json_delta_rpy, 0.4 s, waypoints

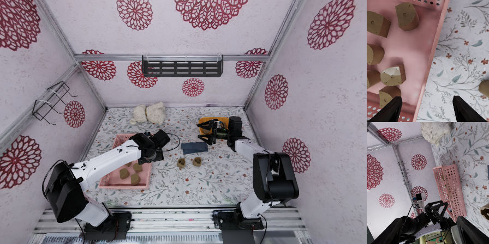R 384 -136 197, 27 95 -16, -26 -9 -96, 71. L 270 126 123, 30 15 -94, 25 -97 -8, 66. Camera -52 -41 799, 64 -1 -77, -1 -100 0

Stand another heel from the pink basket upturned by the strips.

{"right": {"position": {"x": -0.1, "y": 0.0, "z": 0.0}}, "left": {"position": {"x": -14.1, "y": 79.3, "z": -10.2}, "rotation": {"roll": -7.4, "pitch": 9.1, "yaw": 5.7}, "grip": 0.77}}
